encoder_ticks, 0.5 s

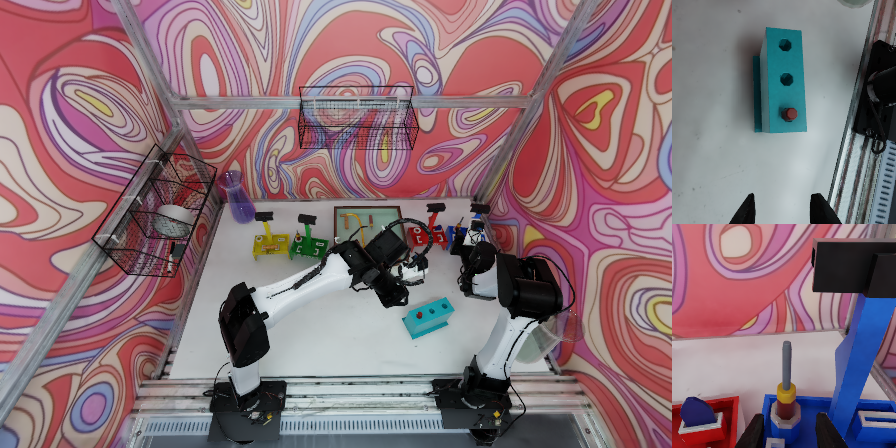R joints -11 113 39 66 -5 -1, 482 -391 107, 98 -13 -13, -13 -99 1, 30. L joints -59 105 97 -53 18 6, 194 -109 198, -2 -56 -83, -93 -30 23, 29. Camera -122 58 885, 64 0 -77, -1 -100 -1
1924,3338,2496,2802,1996,2035,30,1379,3237,3153,1443,2252,2119,29

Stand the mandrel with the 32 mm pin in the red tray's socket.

1924,3338,2496,2802,1996,2035,31,1285,3294,3129,1545,2099,2082,30
